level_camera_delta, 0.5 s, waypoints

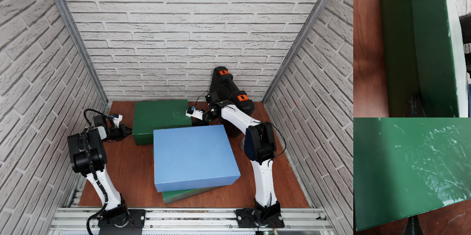R 107 777 583, -63 77 12, 16 -3 99, 0. L -250 807 552, 68 52 52, 62 -78 -3, 0. Camera 883, 1 78 63, 100 -1 0

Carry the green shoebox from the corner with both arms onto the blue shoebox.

R527521513484515502500 L475487519527512505500
